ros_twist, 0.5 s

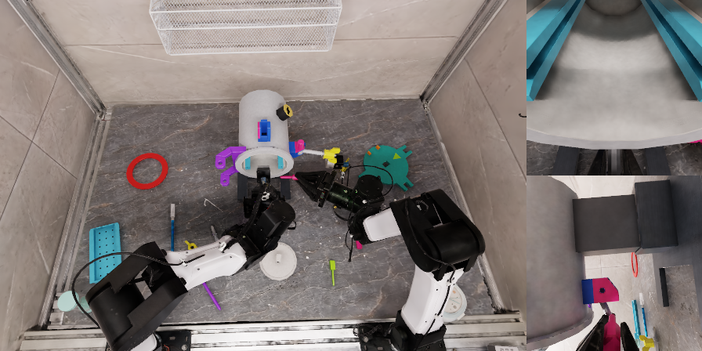R 397 -84 105, 50 86 -5, -9 0 -100, 13. L 374 14 114, 92 -3 -38, -2 -100 3, 11. Camera 33 30 838, 45 -2 -89, -4 -100 0

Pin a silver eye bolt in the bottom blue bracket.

right_twist: {linear: {x: 0.000, y: 0.000, z: 0.000}, angular: {x: 0.00, y: 0.00, z: 0.00}}
right_gripper: {position: 0.000}
left_twist: {linear: {x: 0.001, y: 0.000, z: -0.002}, angular: {x: 0.00, y: 0.00, z: 0.00}}
left_gripper: {position: 0.000}
